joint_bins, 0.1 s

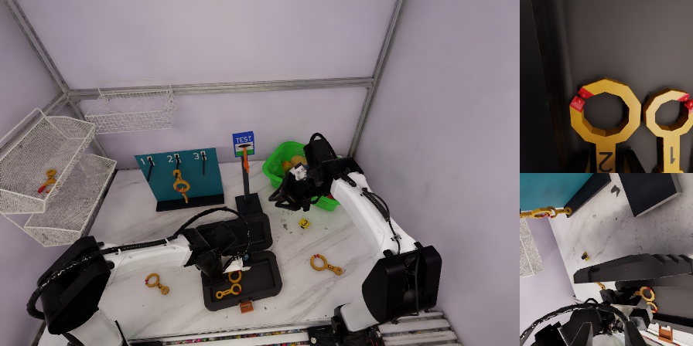R joints 8 84 83 -62 -40 40, 309 -140 253, 23 68 -70, -26 -65 -72, 24. L joints -52 98 58 -41 6 31, 187 38 28, 1 -19 -98, -99 -11 1, 22. Camera -126 -65 822, 69 -5 -72, -8 -100 -1

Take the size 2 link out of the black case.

128 128 128 128 128 128 65 128 127 130 125 128 128 0
